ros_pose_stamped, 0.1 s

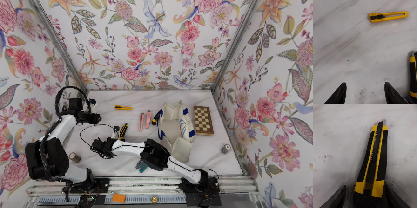R 265 196 17, 72 3 -70, -7 -99 -12, 62. L 369 337 127, 53 -14 -84, -23 -97 1, 60. Camera -138 -58 873, 64 -1 -77, -1 -100 0
right_pose: {position: {x: 0.2653, y: 0.1960, z: 0.0173}, orientation: {x: -0.919, y: 0.053, z: -0.388, w: 0.041}}
right_gripper: {position: 0.0624}
left_pose: {position: {x: 0.3693, y: 0.3367, z: 0.1268}, orientation: {x: 0.951, y: -0.111, z: 0.284, w: 0.041}}
left_gripper: {position: 0.0603}

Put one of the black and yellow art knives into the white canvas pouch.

right_pose: {position: {x: 0.2668, y: 0.1919, z: 0.0071}, orientation: {x: -0.923, y: 0.055, z: -0.380, w: 0.034}}
right_gripper: {position: 0.0227}
left_gripper: {position: 0.0594}
